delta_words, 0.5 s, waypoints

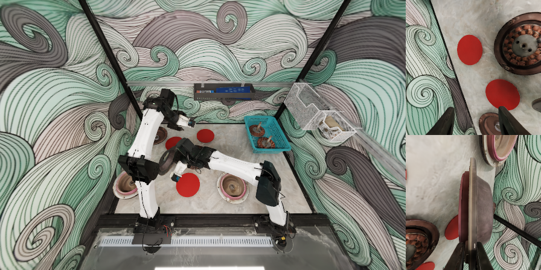R -149 608 336, -66 69 31, -70 -71 10, 11. L -109 499 500, 38 84 38, -31 50 -81, 54. Camera 795, 0 76 65, 100 0 0

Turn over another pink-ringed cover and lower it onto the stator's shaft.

R left 2 up 2 away 2 tipleft 1 close 11 L right 8 down 9 away 4 tipaway 1 cw 6 tipleft 3 open 1
